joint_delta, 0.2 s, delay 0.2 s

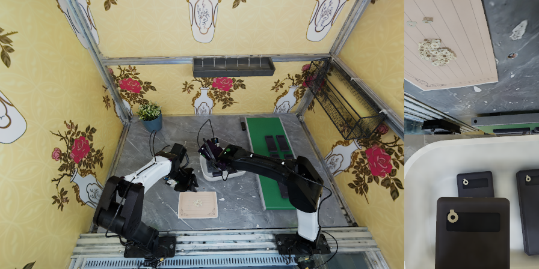R joints 52 114 90 -46 19 41, 322 23 113, 47 6 -88, 13 -99 1, 47. L joints -20 89 54 -50 33 -96, 216 124 92, -13 -53 -84, 96 -27 2, 19. Camera -119 85 871, 64 0 -77, -2 -100 -2

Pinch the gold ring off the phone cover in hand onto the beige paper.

R576435442435555651456 L528582631422603533501
